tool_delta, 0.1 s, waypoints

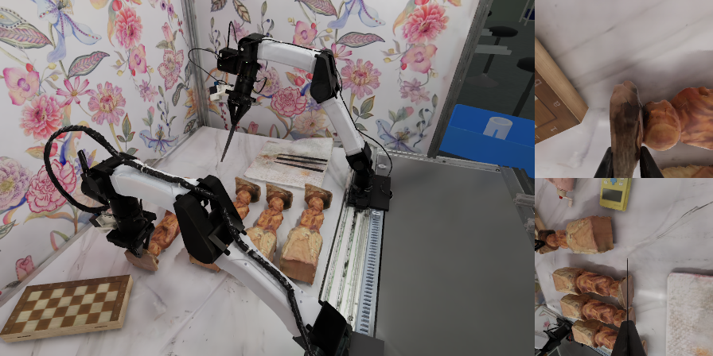R -113 451 929, -30 87 -40, 38 49 79, 2. L -325 601 520, -3 100 2, 32 -1 95, 23. Camera 675, -1 59 80, 100 1 0

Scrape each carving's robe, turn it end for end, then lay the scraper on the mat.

R494500487501501498498 L508496497501505501477
